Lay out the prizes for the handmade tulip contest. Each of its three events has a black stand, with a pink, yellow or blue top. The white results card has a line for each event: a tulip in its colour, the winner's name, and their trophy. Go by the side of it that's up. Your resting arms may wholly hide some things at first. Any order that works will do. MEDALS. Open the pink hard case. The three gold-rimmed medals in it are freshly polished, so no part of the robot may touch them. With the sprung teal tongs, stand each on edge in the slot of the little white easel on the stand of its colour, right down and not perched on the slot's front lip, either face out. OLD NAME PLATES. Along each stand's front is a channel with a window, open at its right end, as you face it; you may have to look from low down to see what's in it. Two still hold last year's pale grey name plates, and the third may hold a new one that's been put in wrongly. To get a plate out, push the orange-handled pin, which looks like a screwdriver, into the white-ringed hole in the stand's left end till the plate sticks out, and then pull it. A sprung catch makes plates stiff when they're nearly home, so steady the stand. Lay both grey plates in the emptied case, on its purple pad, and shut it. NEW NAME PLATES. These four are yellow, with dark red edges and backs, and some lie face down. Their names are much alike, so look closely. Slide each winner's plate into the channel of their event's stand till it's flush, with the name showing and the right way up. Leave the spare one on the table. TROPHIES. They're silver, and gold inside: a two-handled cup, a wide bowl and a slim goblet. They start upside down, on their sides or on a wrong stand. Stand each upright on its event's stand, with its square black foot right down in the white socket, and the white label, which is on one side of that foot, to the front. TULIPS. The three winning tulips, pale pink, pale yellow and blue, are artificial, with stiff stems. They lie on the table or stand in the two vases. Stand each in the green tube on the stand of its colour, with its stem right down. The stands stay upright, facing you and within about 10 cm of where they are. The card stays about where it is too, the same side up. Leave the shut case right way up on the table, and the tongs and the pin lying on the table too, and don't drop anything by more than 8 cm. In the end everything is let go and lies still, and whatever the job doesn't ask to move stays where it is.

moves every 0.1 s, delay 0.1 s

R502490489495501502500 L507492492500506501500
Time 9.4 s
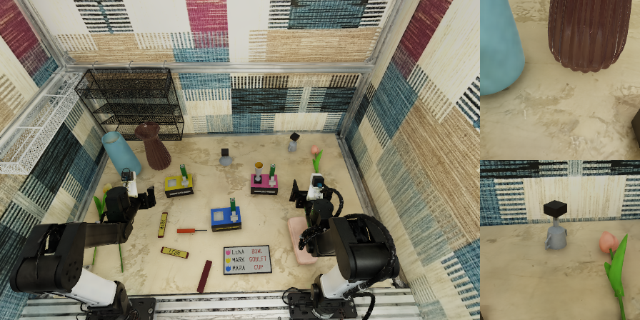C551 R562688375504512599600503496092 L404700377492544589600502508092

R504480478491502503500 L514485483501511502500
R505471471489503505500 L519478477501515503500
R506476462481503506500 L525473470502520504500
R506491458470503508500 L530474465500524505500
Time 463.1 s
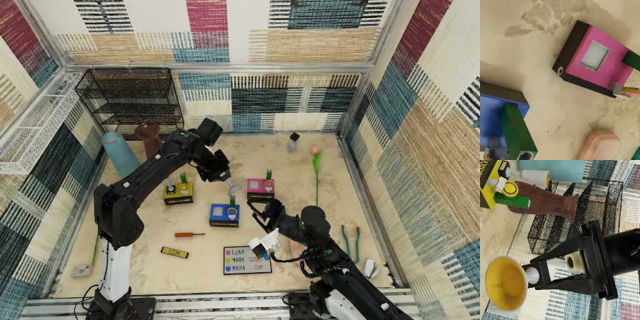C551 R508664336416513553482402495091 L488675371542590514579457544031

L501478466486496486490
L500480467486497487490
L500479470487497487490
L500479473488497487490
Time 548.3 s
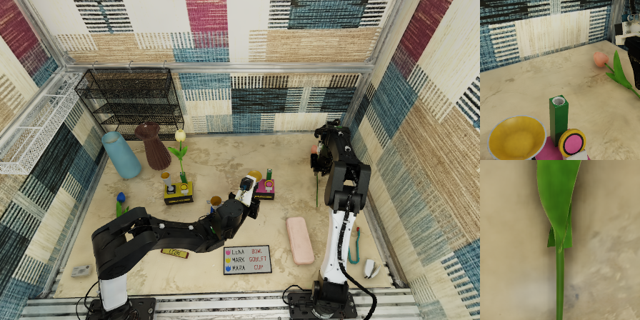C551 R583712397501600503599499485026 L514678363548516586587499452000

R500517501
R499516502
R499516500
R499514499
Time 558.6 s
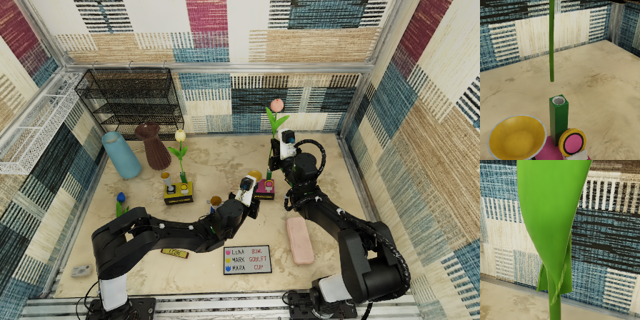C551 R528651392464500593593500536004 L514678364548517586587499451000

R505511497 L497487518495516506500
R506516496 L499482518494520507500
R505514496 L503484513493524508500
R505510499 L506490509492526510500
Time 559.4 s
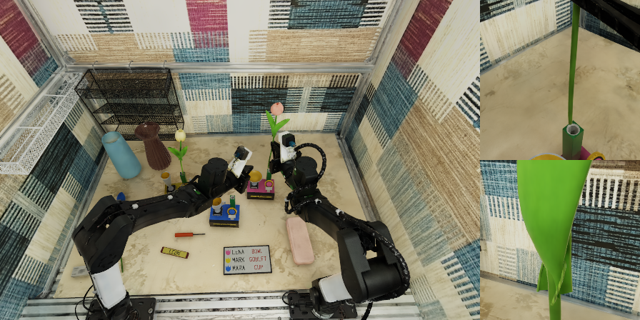C551 R528653391463498593593500537004 L511669378569531566569501428000

R503507500 L505508495495513506500
R502504500 L504510497495512506500
L502507501495511506500
L502507504496510505500
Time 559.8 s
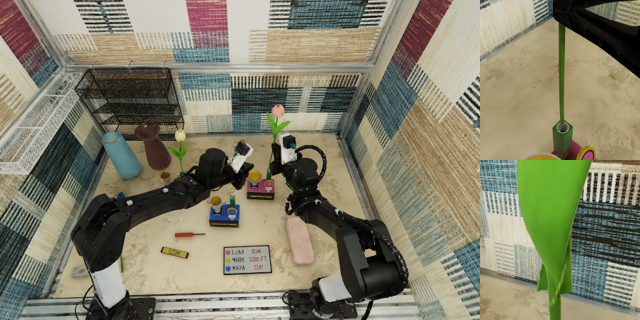C551 R529655391463499593593500537004 L511666379575536556560501420000

L503511503495510506500
L503516501495509506500
L503518498495507505500
L503517497496505504500
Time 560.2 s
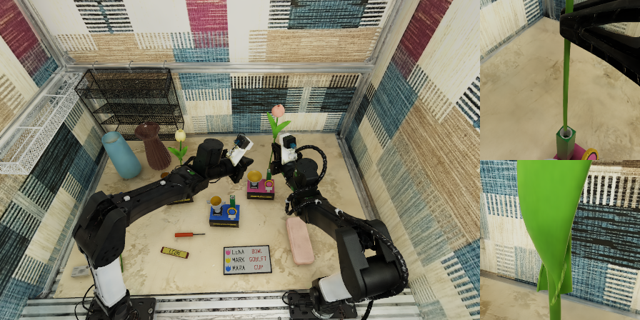C551 R529654391463498593593500537004 L511665380577539551555501416000

L504516497497504503500
L504513499498503502500
L504512500498502502500
L504511500499502502500
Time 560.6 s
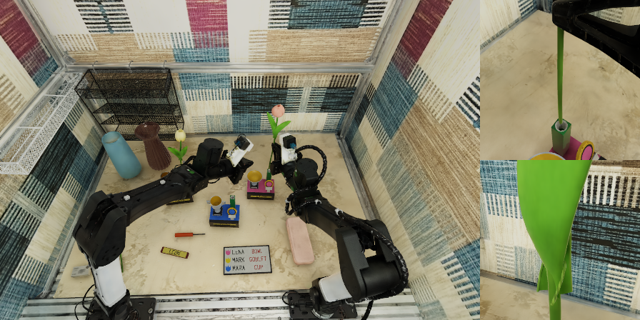C551 R529654391463498593593500537004 L511666380577541549553500415000

L503510500
L502506499
L501502499
hold
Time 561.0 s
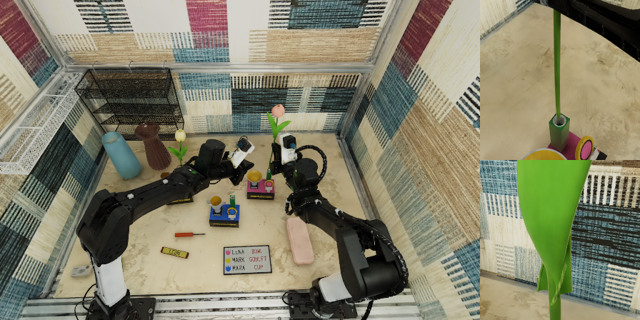C551 R529654391463498593593500537004 L511669380577543547552500415000

hold
R501502501
R502504502
R501506503499500499496
R500507503498500499496
R499506502
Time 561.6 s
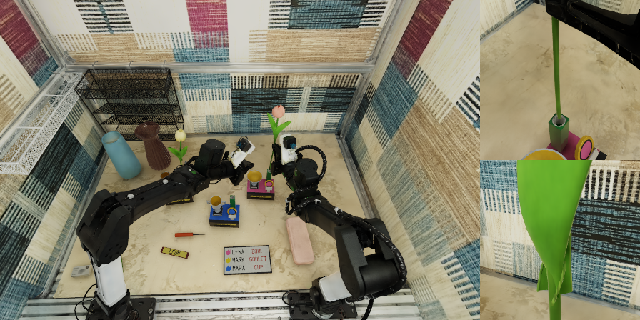C551 R529656392464500593593501536004 L511669380577543547552500414000

R499507502499500499496
R499508503498500499496
R499508503
R499504502
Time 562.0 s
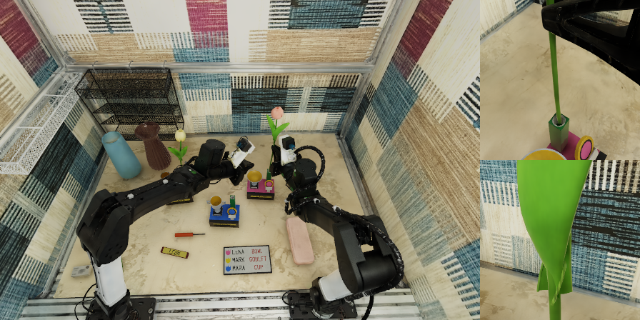C551 R529659392464503593593501536004 L511669380577543547552500414000

R499504502499500500496
R499504502
R499502502
hold
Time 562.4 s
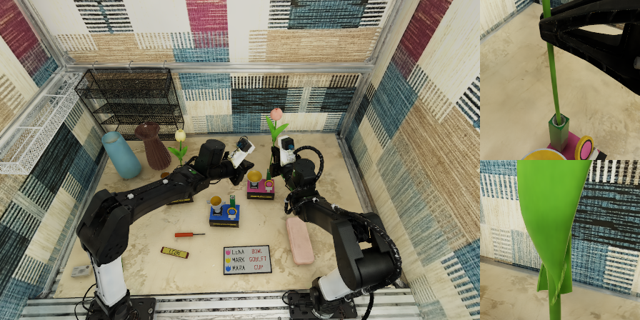C551 R529662393464505593593501536004 L511669380577543547552500414000

R499497500
R499496500
R500496500
R499497500
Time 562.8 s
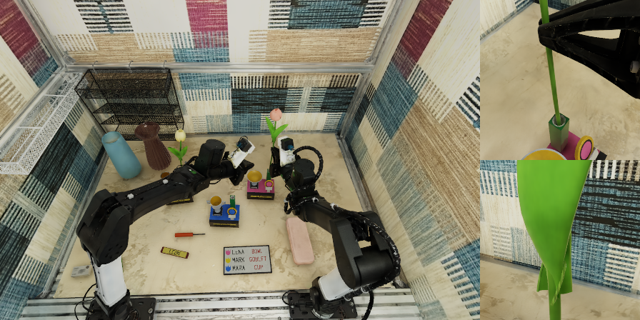C551 R529662393464505593593501536004 L511669380577543547552500414000

R500497500
hold
hold
hold
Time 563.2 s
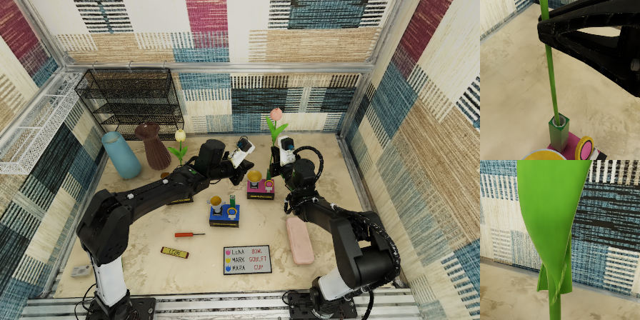C551 R529661393464504593593501536004 L512669380577542547552500414000

hold
R499508500500500499496
R498516499
R498523499500501498496
R498525499
R498520500
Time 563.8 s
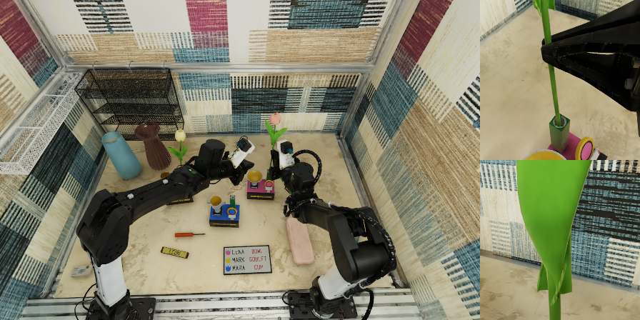C551 R529668393464506593593501536004 L512668380577542547552500414000

R497517500503500498496
R498510500503500499496
R498508499503500499496
R498508499
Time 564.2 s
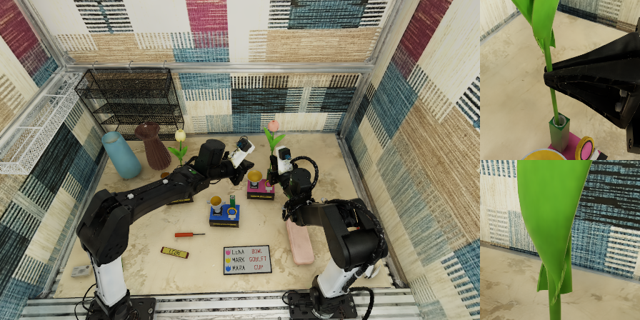C551 R529673393464505593593499536004 L512668380577542547552500414000

R498508499
R498509500
R498509500
R498508500
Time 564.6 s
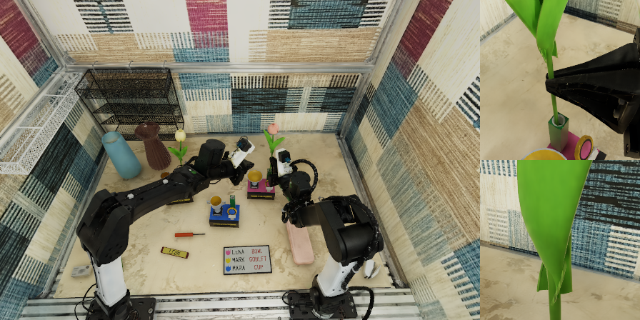C551 R529676393464504593593499536004 L512668380577542547552500414000

R498508500
R498509499
R498509500
R498507500
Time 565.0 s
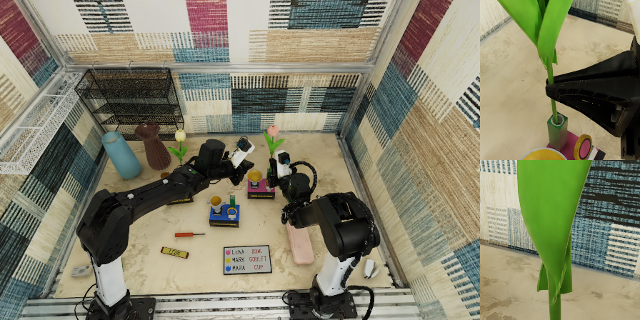C551 R529678393464503593593498536004 L512668380577542547552500414000

R498505500
R498504499
R498504499
R498504499
R498504499
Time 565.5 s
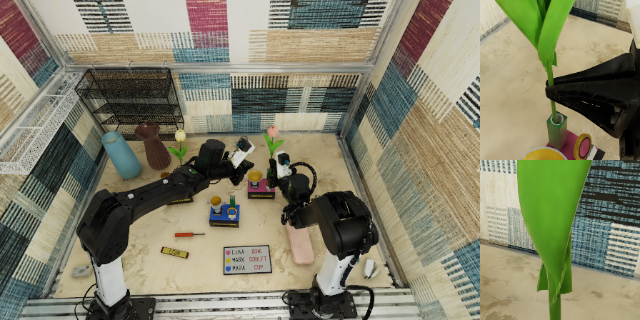C551 R529678393464503593593498536004 L512669380577542547552500414000

R499504500
R499504500
R499504500
R500504500
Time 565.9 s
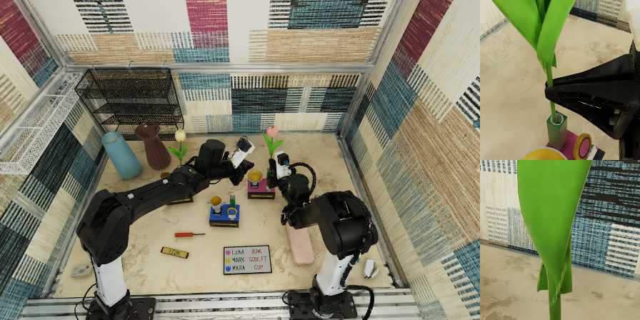C551 R528678393464502593593498536004 L512669380577542547552500414000

R500504500
R500504500
R500504500
R500504500
R500504500
R500504500499500499524 L490500489496496501528
R500504500499500499524 L480499478493493502528
R500503500499500499517 L471496469490489503518
R503495493 L466490468490488503500
R505490486 L465491469490487503500
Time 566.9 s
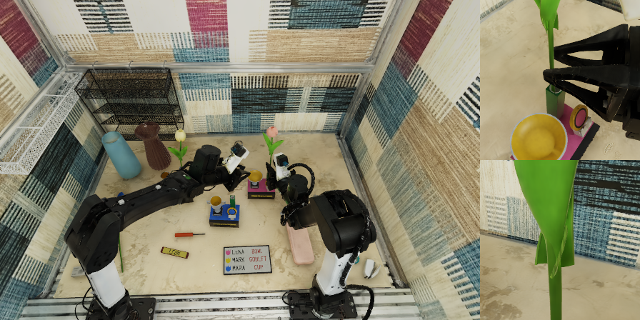C551 R529682393464507593593498536026 L505670374573548549557496418028

R508488480503500501500 L461501471488487504500
R507480487506500501500 L471508481489490505500
R507476487507499502500 L470512482489490505500
R508478486507499502500 L466513482488489505500
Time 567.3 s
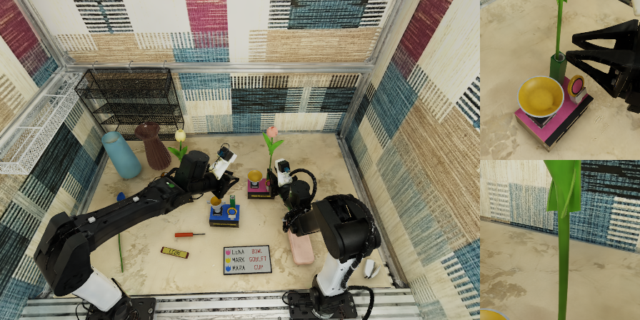C551 R530684387464510593593499536026 L495667365567553552566491425028

R509479480506499501500 L457513478487488506500
R508477486507499502500 L467506483490491504500
R504476488507495501500 L464507486491490504500
R501481487506490501500 L461513485489489505500
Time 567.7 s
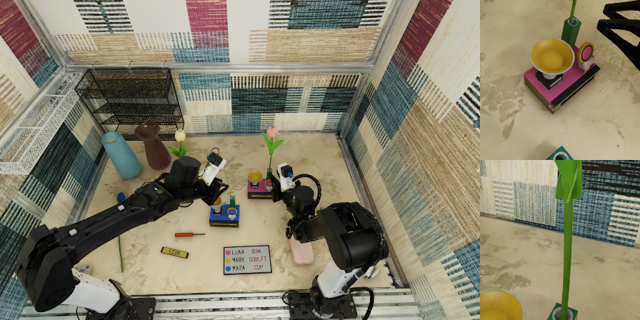C551 R531683381462510592593499538026 L486668360561559553572487432028

R499485483505486500500 L454518481487488506500
R497486486504488500500 L465512485490491505500
R494486486504486500500 L464512485490491504500
R492487485503484499500 L462514484489491505500
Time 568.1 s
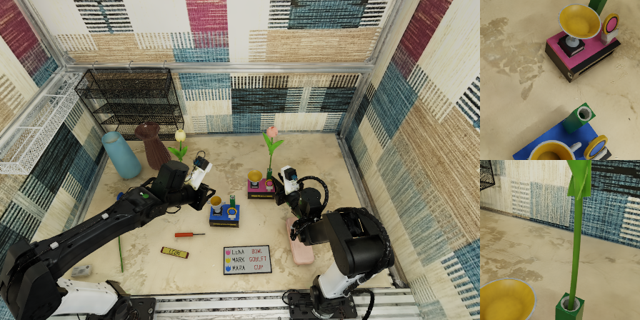C551 R532683378454510588589499546026 L476671356555565553578484439028

R493489483503482499500 L454518481487490505500
R494489486503486499500 L466514485490492504500
R493491485502485499473 L467515484489493504500
R492492484502484499473 L465517484488492505500
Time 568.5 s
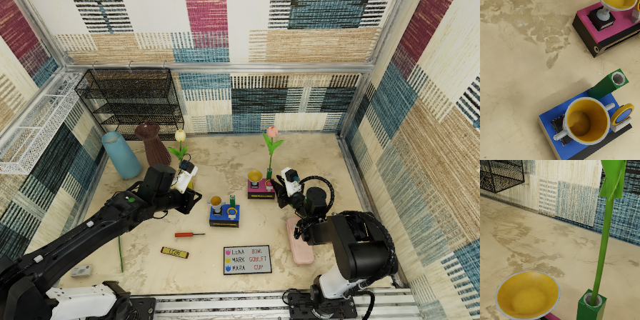C551 R530683374443511581582499558018 L465674353548570553584483448028

R493491482502482499491 L456519483487490505500
R494490486503486499500 L467515484489493504500
R494490485503485499500 L468515483489494503500
R494489484503484499500 L466517482488494503500
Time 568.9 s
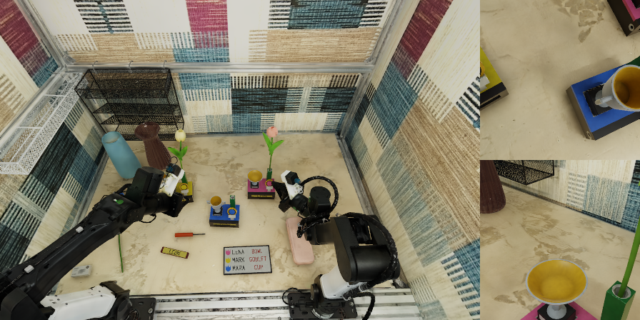C551 R529684370432513573573500568000 L454677351540576552589482458028

R494489483503482499500 L457520481486492504500
R495487488504486499500 L469516483489495503500
R494486488504485499500 L471516482489496503500
R494486487504484499500 L469518482488496503500
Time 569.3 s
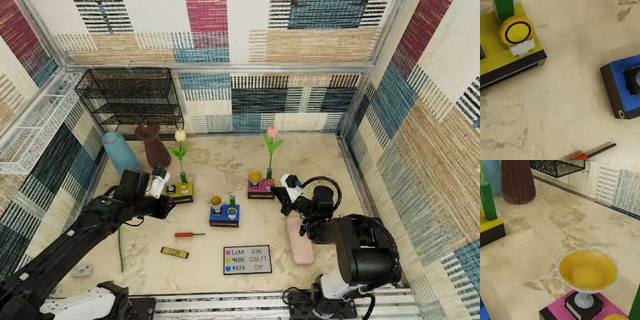C551 R527685365422515561562501578000 L442681348533581549593481469028

R495486486504482499500 L460520481486493504500
R496487489504486500500 L471516483489496503500
R496488487503485500500 L472517482488497503500
R495489485503484500500 L470518482488496503500
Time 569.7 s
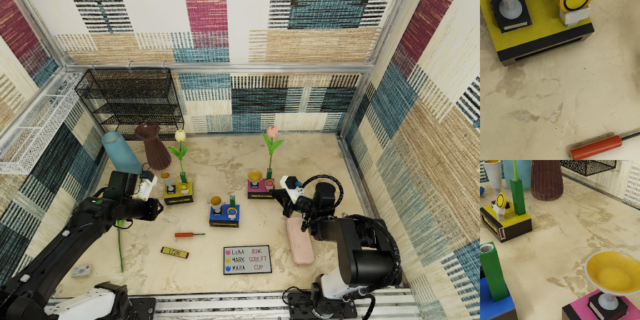C551 R526685362416516551552501585000 L431685347526585545596482478028

R496488484503482499500 L461520482486493503500
R497487488504486500500 L473518483488496502500
R497488486503485500500 L475520482486496502500
R496490483502484500500 L473521482485495502500
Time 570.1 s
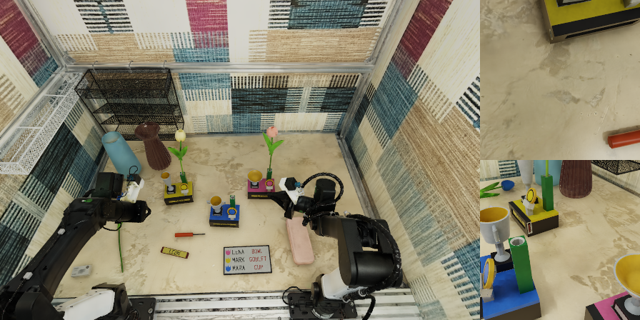C551 R524685358410518539540502592000 L420689345519589541598484489028

R496490482502482500500 L464524482484492503500
R498490485502486501500 L474519484487495502500
R500491488501490502500 L474519484486495503500
R501493491500494502500 L471521483485493503500
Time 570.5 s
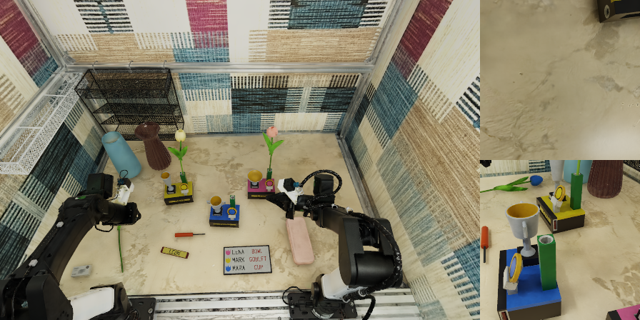C551 R523685355406519527527500596000 L410694343514593534599486499028

R502491495501497502500 L467522483484491504500
R502490498502498503500 L468520484484490504500
R502489500502498503500 L474517485485491504500
R501489500502498502500 L476514487486492504500
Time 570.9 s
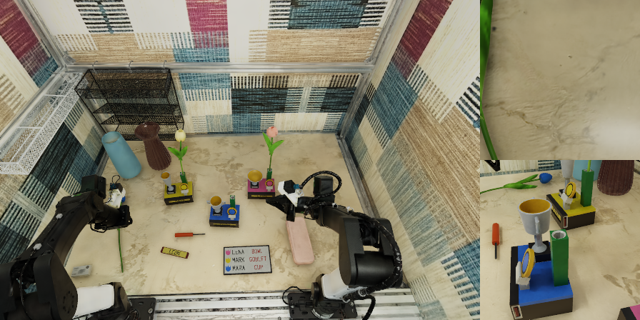C551 R523685353405519524525502597000 L400701341508597524599489511028

R500491501502499501500 L480509489488493503500
R500494500 L483506491489493503500
R500497499 L487505491490493503500
L489504490490493502500
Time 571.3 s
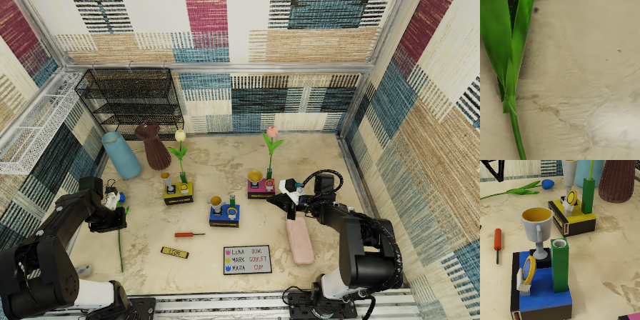C551 R523683353404518523523501597000 L394705339503599516598494518028

L490504490491493502500
L490503491491493501500
L491503491491493501500
L491503491491493501500
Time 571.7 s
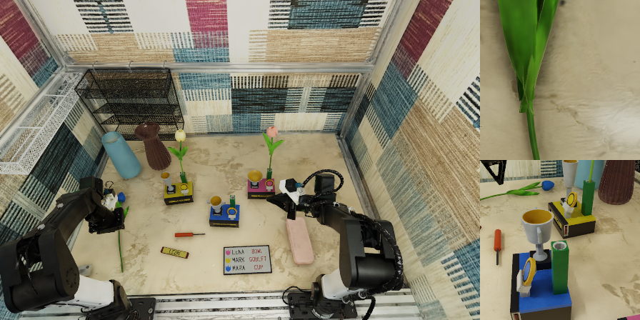C551 R523682353404517523523500597000 L392707339500599511597497523028

L493502491492495501500
L496500491493496501500
L497498493494497500500
L498497493495498500500
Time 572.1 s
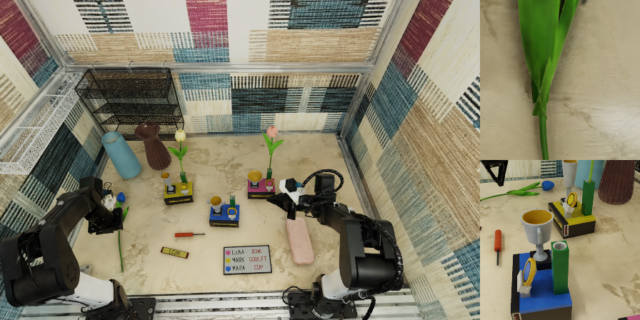C551 R523682353404517523523501597000 L390708338499600508596499527028

L499497493495498500500
L499498493495498500500
L499499493495498499500
L500500494496499499500
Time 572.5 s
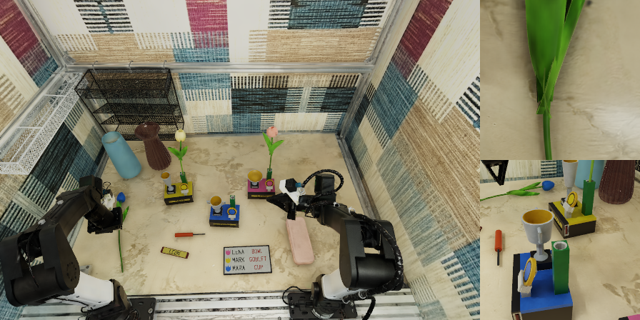C551 R523683353404517523523501597000 L390708338498600507596500528028

L500500495
L501500497
hold
hold
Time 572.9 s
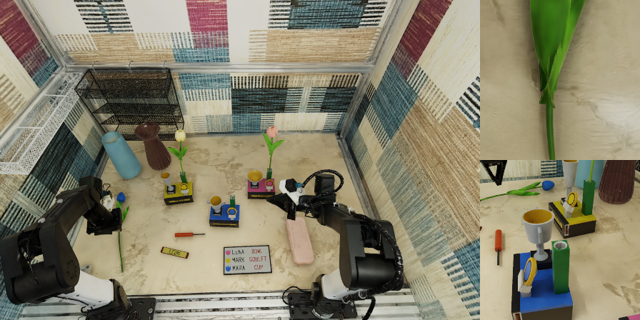C551 R523683353404517523523501597000 L390708336499600504596500529028

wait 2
L498510501502498501500
L497518500502497501500
L497520499502497501500
L497522498501497500500
L497521500502497501500
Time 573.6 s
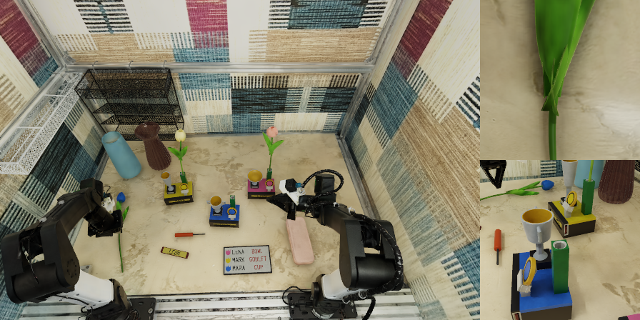C551 R523683353404518523524501597000 L389711336498600504595500531028

L498517500
L499517500
L499515500
L499516500
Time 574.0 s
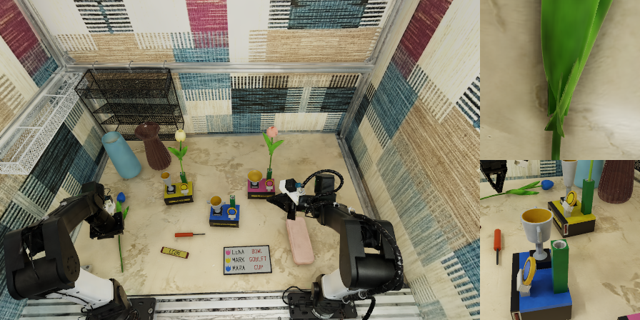C551 R523683353404518523524501597000 L389715336498600505594500533028

L500516498
L500515498
L500515498
L500513498
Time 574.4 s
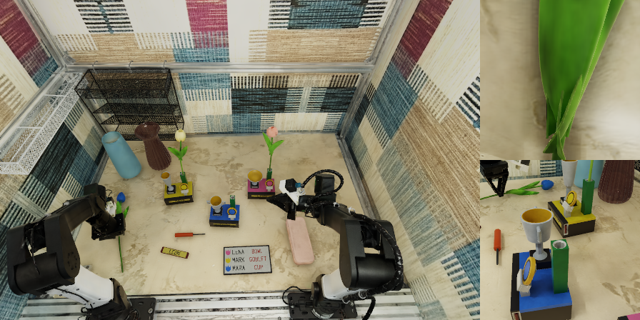C551 R523683353404518523524501597000 L388718337498600506594500533028

L500510498
L501508497
L501506496
L501507495
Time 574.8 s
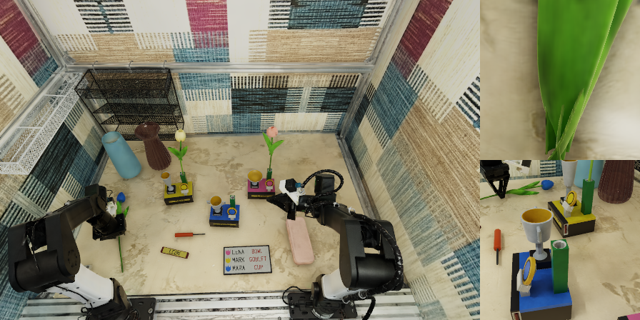C551 R523683353404518523524501597000 L388719337497600506594500533028

L501506495
L501505496
L500503498
L500502499
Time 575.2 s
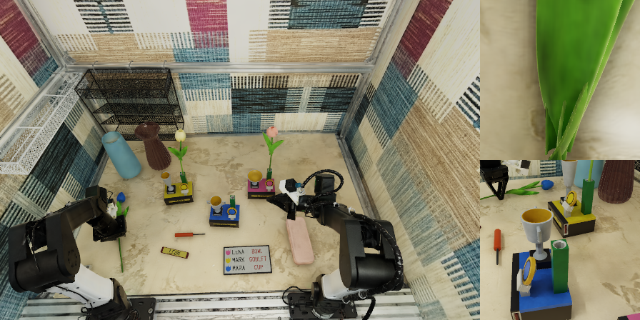C551 R523683353404518523524501597000 L388720336498600506594500533028

L500502499500500500473
L500502499500500500473
L499502498500500500490
L501502498
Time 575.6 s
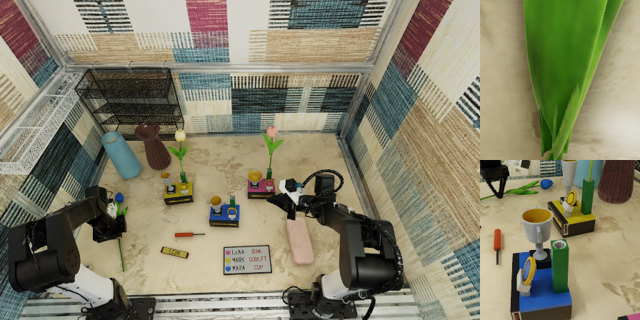C551 R523683353404518523524501597000 L388720337497600506594500533004

L501502498
L501502498
L501502498
L501502498
L501502498
L501502498
L501502498
L501502498
L501502498
L501502498
L501502498
L501502498
L501502498
L501502498
L501502498
L502486498
L503469497502501499497
L507455490509502501497
L511444486518503502497
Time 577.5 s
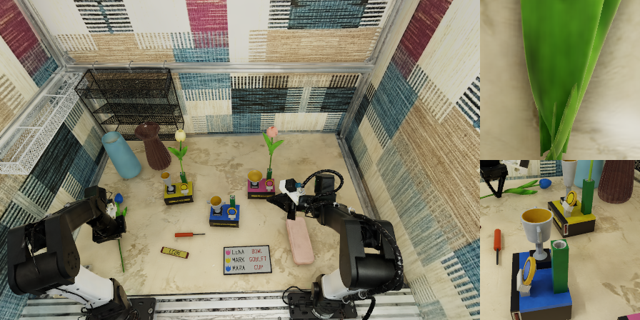C551 R523683353404518523524501597000 L389718335497600507594500534004

L522444485523505503497
L534452481522507502497
L546456486521508501497
L553454492521507501497
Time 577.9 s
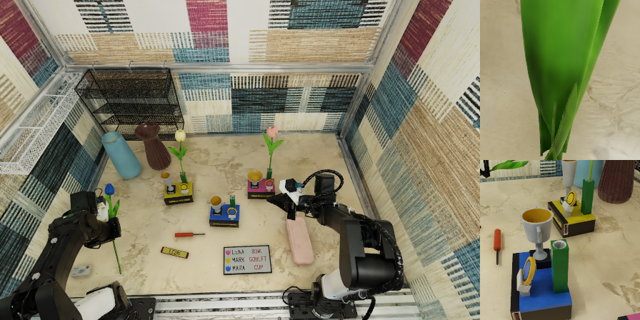C551 R523683353404518523524501597000 L394701331491594532595499530004

L556454496521504501497
L554456498519500501497
L551455502519496501497
L547450508521492502497
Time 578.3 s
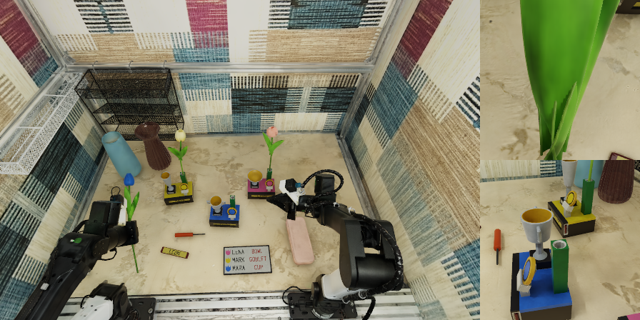C551 R523683353404518523524501597000 L415688329497585552599495513004

L545443515525490501497
L543442519526488500497
L535447520525488499497
L528452520523489498497
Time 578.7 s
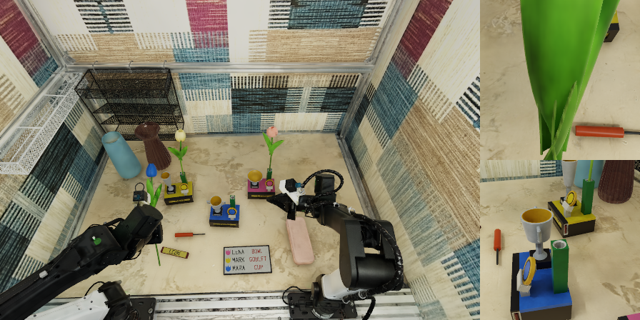C551 R523683353404518523524501597000 L435677331497575566600497507004

L525456519521491498497
L519460515518493497497
L524460516518496496497
L528460516518497497497
